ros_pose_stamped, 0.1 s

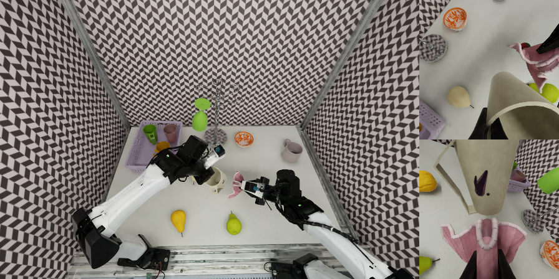R 263 -71 194, 39 81 -44, 88 -18 45, 18. L 291 70 247, 41 -44 -80, -80 -60 -7, 5. Camera -69 44 879, 63 5 -77, 9 -100 1
right_pose: {position: {x: 0.2635, y: -0.0713, z: 0.1943}, orientation: {x: -0.579, y: -0.619, z: -0.507, w: 0.157}}
right_gripper: {position: 0.0178}
left_pose: {position: {x: 0.2909, y: 0.0697, z: 0.2468}, orientation: {x: 0.843, y: -0.432, z: 0.299, w: 0.110}}
left_gripper: {position: 0.0052}

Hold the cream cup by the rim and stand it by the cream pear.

right_gripper: {position: 0.0000}
left_pose: {position: {x: 0.2922, y: 0.0694, z: 0.2439}, orientation: {x: 0.845, y: -0.432, z: 0.296, w: 0.109}}
left_gripper: {position: 0.0000}
